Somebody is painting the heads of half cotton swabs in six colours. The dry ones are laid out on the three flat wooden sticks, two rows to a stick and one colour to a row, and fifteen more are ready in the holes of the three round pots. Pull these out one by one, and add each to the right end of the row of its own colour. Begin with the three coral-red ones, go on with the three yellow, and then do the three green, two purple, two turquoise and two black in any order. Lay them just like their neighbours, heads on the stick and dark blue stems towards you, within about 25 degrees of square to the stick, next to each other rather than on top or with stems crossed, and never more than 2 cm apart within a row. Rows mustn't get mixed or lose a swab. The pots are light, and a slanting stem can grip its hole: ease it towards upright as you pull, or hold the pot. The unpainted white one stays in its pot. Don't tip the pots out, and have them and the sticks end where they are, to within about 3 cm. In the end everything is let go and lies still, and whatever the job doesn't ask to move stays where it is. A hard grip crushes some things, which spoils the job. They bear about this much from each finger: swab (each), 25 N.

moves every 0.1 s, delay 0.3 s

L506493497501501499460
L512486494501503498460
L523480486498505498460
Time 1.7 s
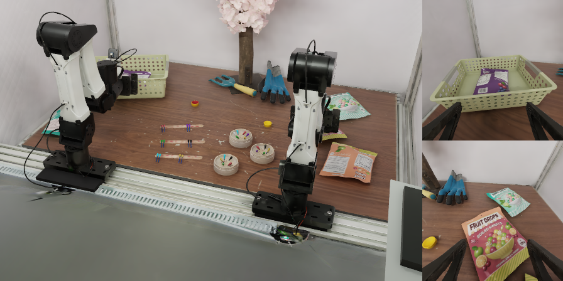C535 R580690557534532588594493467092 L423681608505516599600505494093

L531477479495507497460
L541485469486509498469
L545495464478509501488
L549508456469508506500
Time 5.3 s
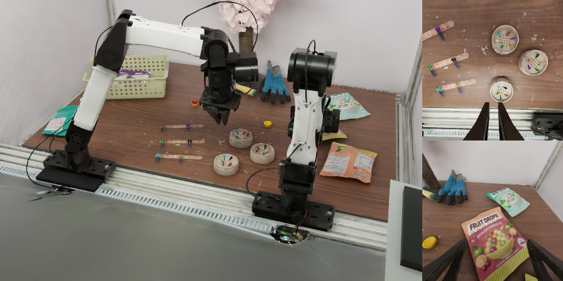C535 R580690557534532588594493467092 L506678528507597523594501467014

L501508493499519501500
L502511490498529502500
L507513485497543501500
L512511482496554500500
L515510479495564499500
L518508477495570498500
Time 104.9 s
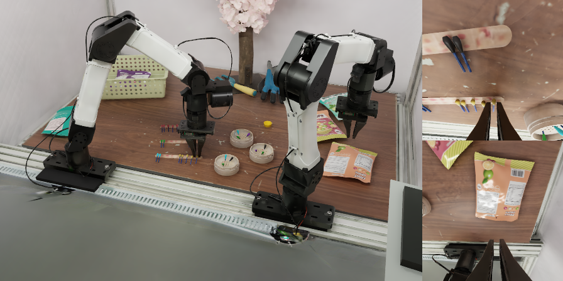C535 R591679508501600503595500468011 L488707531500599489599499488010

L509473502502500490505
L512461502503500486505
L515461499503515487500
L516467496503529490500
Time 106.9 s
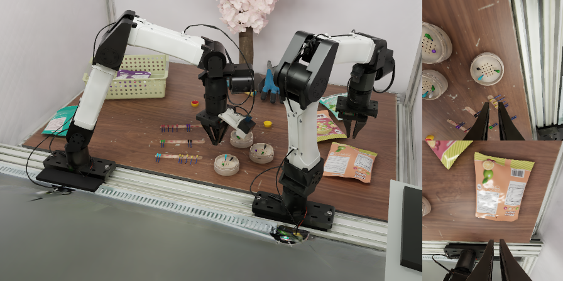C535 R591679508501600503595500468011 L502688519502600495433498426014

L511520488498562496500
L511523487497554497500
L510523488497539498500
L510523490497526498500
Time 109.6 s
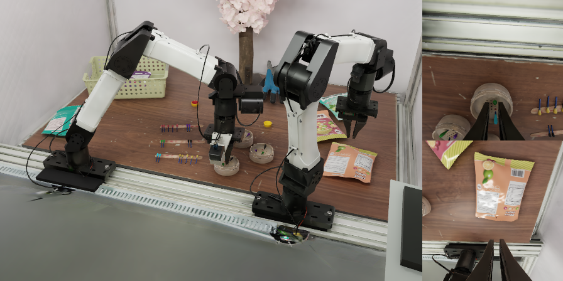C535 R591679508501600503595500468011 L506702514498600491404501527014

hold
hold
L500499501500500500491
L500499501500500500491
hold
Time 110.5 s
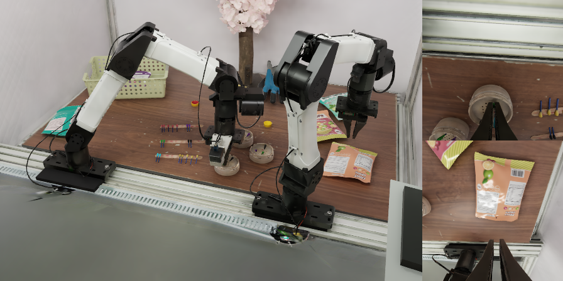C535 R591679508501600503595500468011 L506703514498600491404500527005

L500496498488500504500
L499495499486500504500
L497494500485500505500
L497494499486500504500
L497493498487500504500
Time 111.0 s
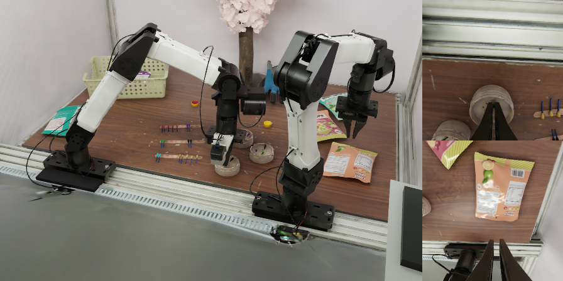C535 R591679508501600503595500468011 L507702513496599485404500528005

L497492497489500503500
L497490496491500502500
L497487495494500502500
L497486495495500502500
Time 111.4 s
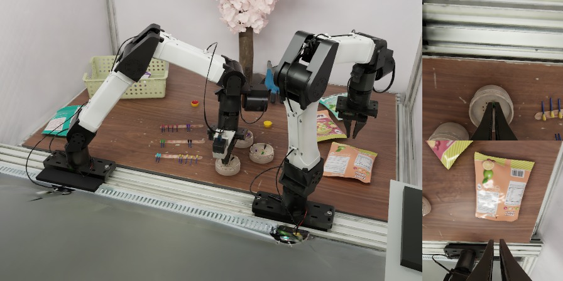C535 R591679508501600503595500468011 L507702514493596475404500528005

L497485495496500501500
L496485494497500501500
L495488495497500501500
L497489497
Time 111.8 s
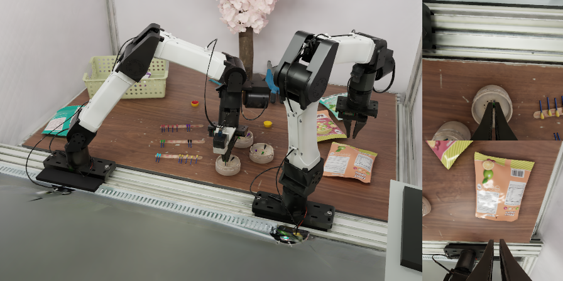C535 R591679508501600503595500468011 L507699513492595471404501528005

L498490498
L498490498
L499490498
L499490498
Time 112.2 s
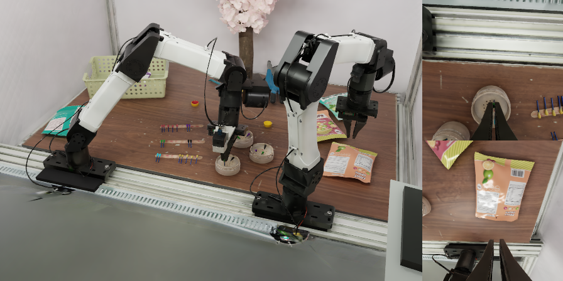C535 R591679508501600503595500468011 L507698513491595470404499528005

L499490498
L500492499
L500493499
L501494500
L501495500
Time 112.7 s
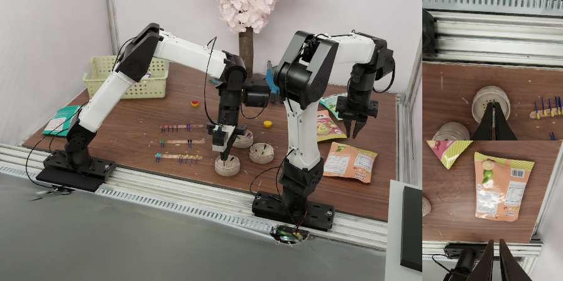C535 R591679508501600503595500468011 L506698512490594469404499528005

L501495501
L501496501
hold
hold
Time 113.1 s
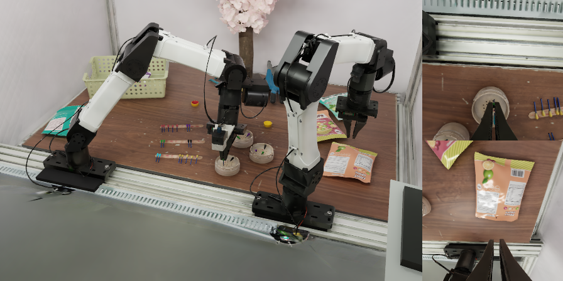C535 R591679508501600503595500468011 L506697512490594468404499528005

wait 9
L501494500
L501487501
L494478504502492501500
L486473506502484502500
L475480513505467505500
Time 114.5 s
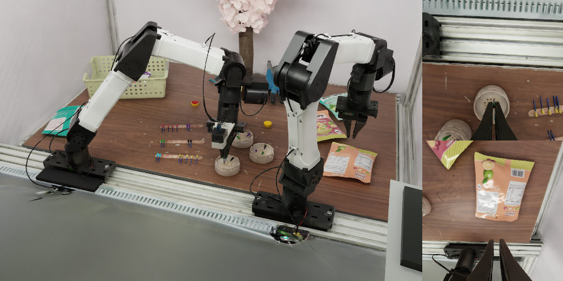C535 R591679508501600503595500468011 L506695512491594468404501528005

L470489519506453506500
L473501525508440507500
L482508528509433507500
L489511530510429507500
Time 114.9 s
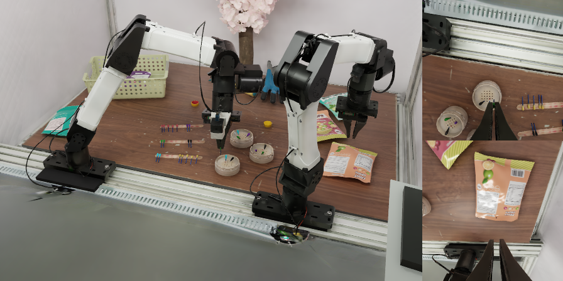C535 R591679508501600503595500468011 L502687513496595469401500512005

L491511531509427507500
L489510532508426507500
L487508533507425508500
L485508533505425508500
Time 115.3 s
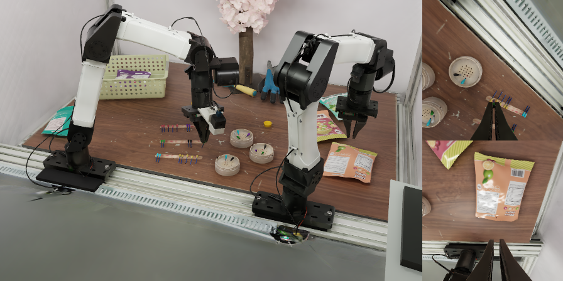C535 R591679508501600503595500468011 L492687520504597476412492453005

L483508533503425509500
L480509532501425509500
L478508532500425509500
L477508530498425508500
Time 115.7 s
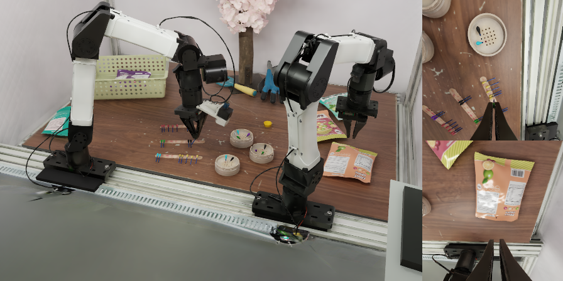C535 R591679508501600503595500468011 L486689528507599486464489407005

L476508529497425507500
L475509528495426506500
L476510526494426505500
L478514523493430505500
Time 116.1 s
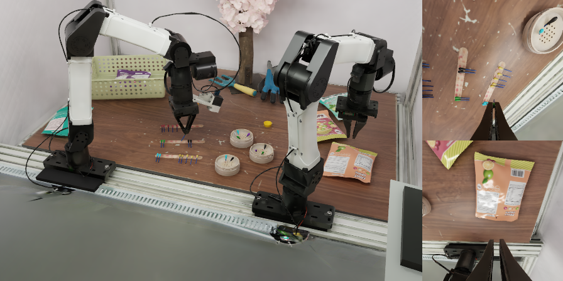C535 R591679508501600503595500468011 L477690538506599488543487411005

L480517520492433505500
L485524513492446507500
L488528509493458509500
L495525504495474508500
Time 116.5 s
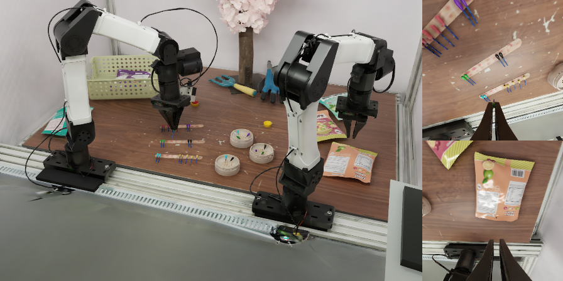C535 R591679508501600503595500468011 L470693545508599486587487453005

L497524501496484507500
L497519501498491506500
L497515501499494504500
L497512502500496504500
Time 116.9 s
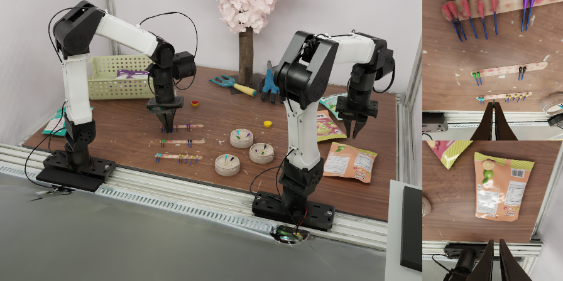C535 R591679508501600503595500468011 L467697547508598482599490491005

L496512502500497504500
L495512502500498504500
L495512502500498504500
L495511502500498503500
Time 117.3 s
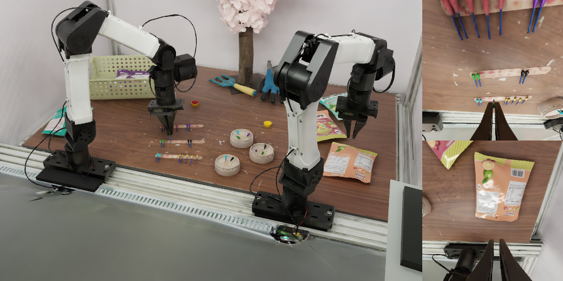C535 R591679508501600503595500468011 L467699547508598481600491495005

L497507502
L499502502
hold
hold
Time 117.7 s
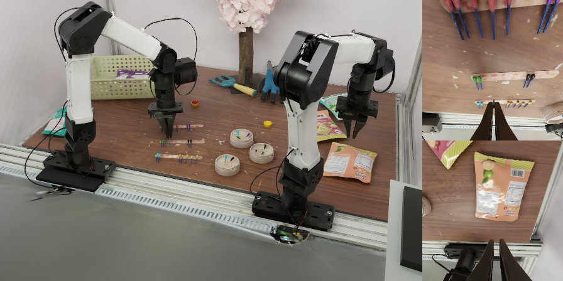C535 R591679508501600503595500468011 L466701547505598480600494497005

hold
hold
hold
L498503503501500502500
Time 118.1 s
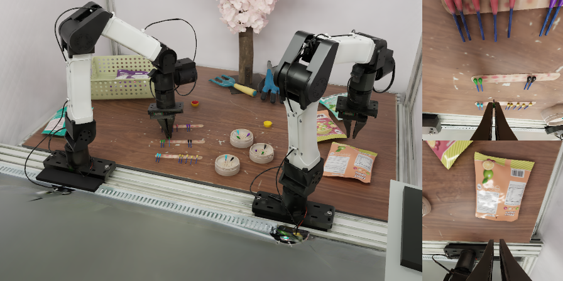C535 R591679508501600503595500468011 L466702547505598481600494497005

L496506505503500504500
L497509508504500504500
L498510510505500504500
L500511512506500503500
L500511512506500503500
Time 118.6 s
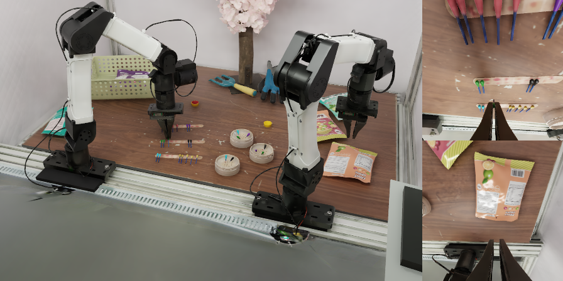C535 R591679508501600503595500468011 L465703548503598483600497497005

L500510511505500503500
L500510511505500503500
L500508509505500503500
L500506508504500502500
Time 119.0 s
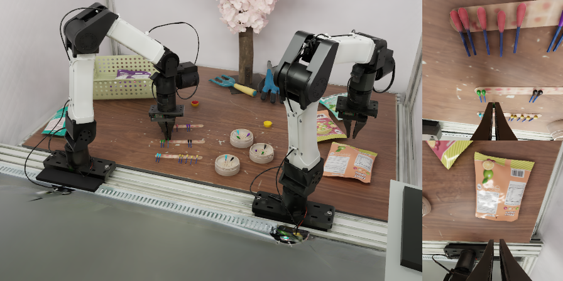C535 R591679508501600503595500468011 L465705550500599486600499497005

L499503505503500502500
L499501504
L499501503
L499501503
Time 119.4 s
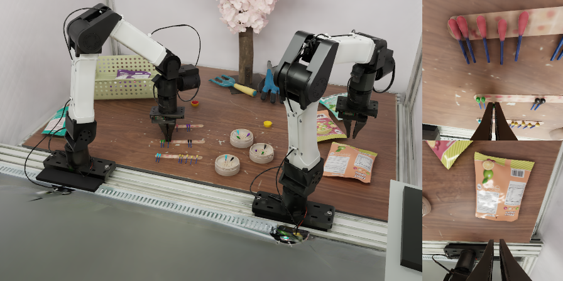C535 R591679508501600503595500468011 L465707551499599487600501498005

L500501503
L500501503
L500501503
L500501503
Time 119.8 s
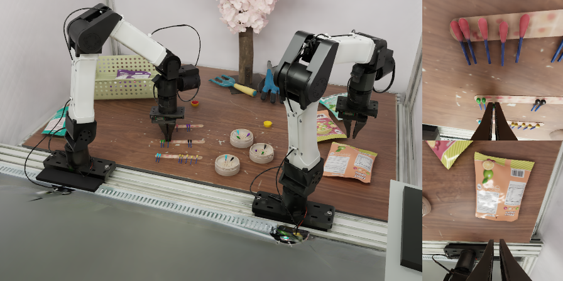C535 R591679508501600503595500468011 L465707551499599488600501498005

L500501503
L500501502
L500500502
hold
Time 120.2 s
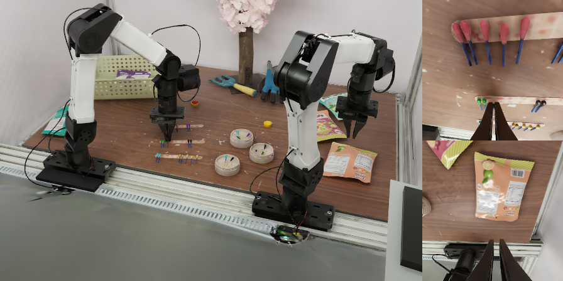C535 R591679508501600503595500468011 L465708552498599489600502498005

hold
hold
hold
hold
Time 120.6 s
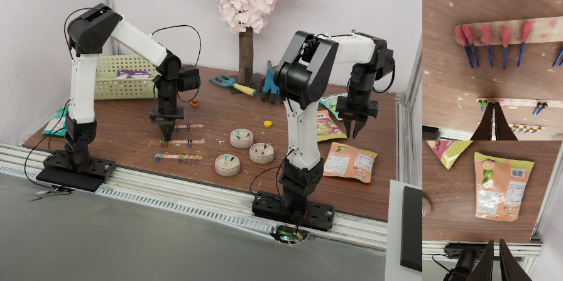C535 R591679508501600503595500468011 L465708552497599490600503498005

hold
L502499499
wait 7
L500500499499500499506
L500500499499500499506
hold
hold
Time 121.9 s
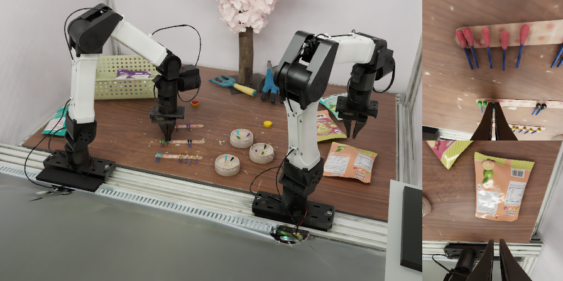C535 R591679508501600503595500468011 L465708553497600490600503498005

hold
hold
L502493501501501497500
L504487502502501495500
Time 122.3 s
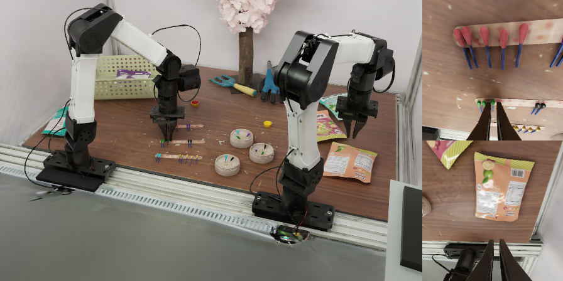C535 R591679508501600503595500468011 L465708553498599490600502498009

L509472503506501490505
L514458505509502485505
L528452495511504484500
L540454483511506486500
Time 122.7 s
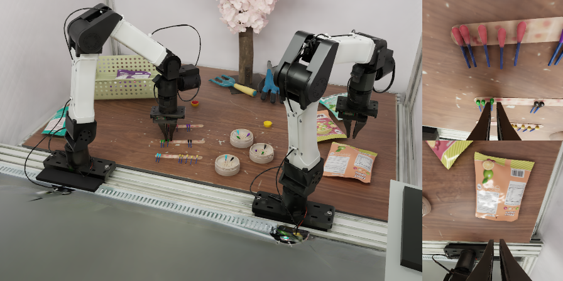C535 R591679508501600503595500468011 L466707552500599490600500498010

L555471465509508494500
L562485457507507500500
L562495455506504505500
L558502457506502507500
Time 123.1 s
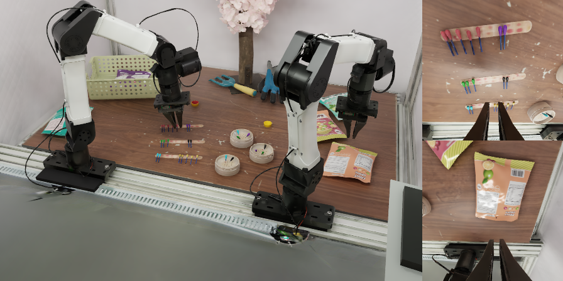C535 R591679508501600503595500468011 L476693549516599499598484491014

L550502462507500508500
L545500465507499507500
L530507476507498508500
L516515484506498508500
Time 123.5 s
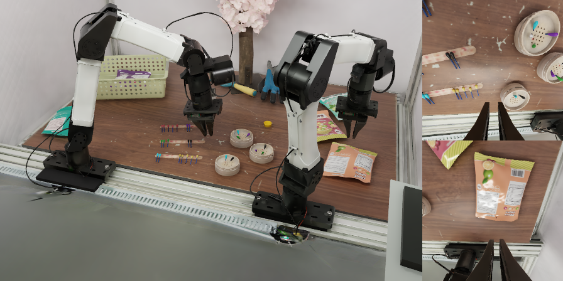C535 R591679508501600503595500468011 L498691532515599501597486479014

L500519496505497508500
L495517503505497506500
L495510505504497503500
L496506504504498502500
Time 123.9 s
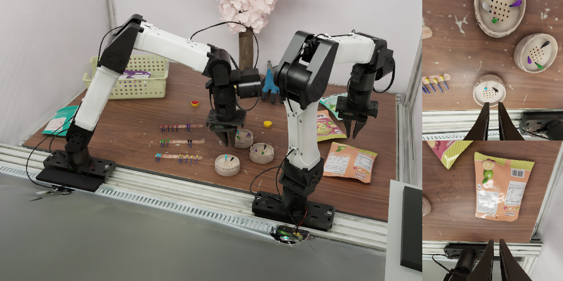C535 R591679508501600503595500468011 L511693521511599505597490476014

L496505503503499502500
L496505503503499502500
L496505503503499502500
L496505503503499502500
